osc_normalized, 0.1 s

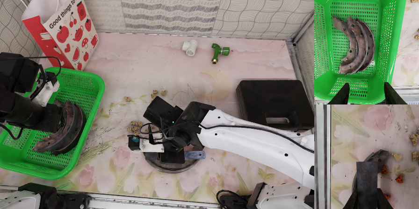R 142 -29 92, -11 28 -95, 99 3 -10, 26. L 212 281 187, 21 1 -98, -16 -99 -4, 53. Camera -3 -23 711, 45 2 -89, 1 -100 -2

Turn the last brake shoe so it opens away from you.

[0.012, -0.004, 0.004, -0.002, 0.003, -0.008, 1.00, -0.002, 0.002, -0.002, 0.003, 0.003, 0.000, -0.21]
